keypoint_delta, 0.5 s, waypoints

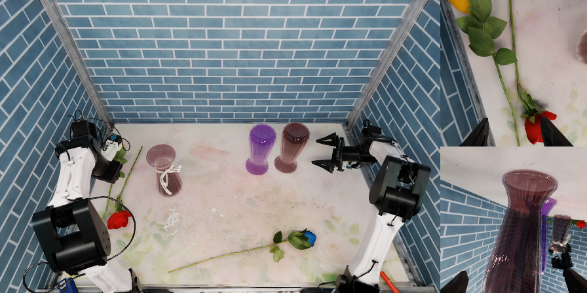R 379 767 605, -83 40 38, -34 18 -92, 93. L -372 724 472, -8 95 31, 96 16 -24, 52. Camera 893, 0 77 64, 100 0 0

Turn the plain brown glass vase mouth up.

R494506502491496493486461491 L482530510522490511526508498
